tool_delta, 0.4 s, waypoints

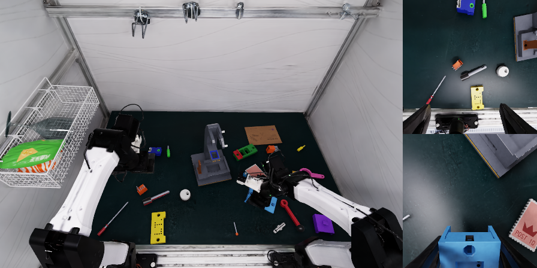R 211 811 359, -38 90 22, 42 -4 91, 66. L -216 650 380, 2 97 24, 100 -3 2, 94. Camera 877, 1 77 64, 100 -1 0

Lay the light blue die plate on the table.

R520507491486510482486 L500541505472486491500
